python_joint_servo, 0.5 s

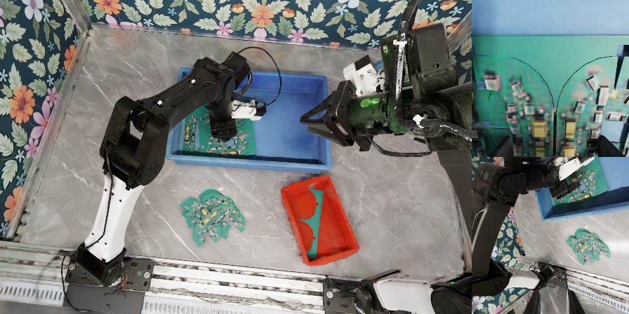R joints 24 86 109 -79 -30 51, 266 -95 346, 22 64 -74, -21 -71 -68, 18. L joints -27 135 111 -62 5 49, 412 76 21, 2 -9 -100, -98 -22 0, 68. Camera -10 16 824, 38 2 -92, 10 -99 2
right.servo_j([0.414, 1.497, 1.896, -1.377, -0.527, 0.883])
right.gripper.move(0.018)
left.servo_j([-0.478, 2.355, 1.931, -1.078, 0.085, 0.857])
left.gripper.move(0.068)

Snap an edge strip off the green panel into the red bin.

right.servo_j([0.486, 1.521, 1.912, -1.328, -0.483, 0.957])
left.servo_j([-0.477, 2.369, 2.168, -1.303, 0.097, 0.886])
left.gripper.move(0.064)
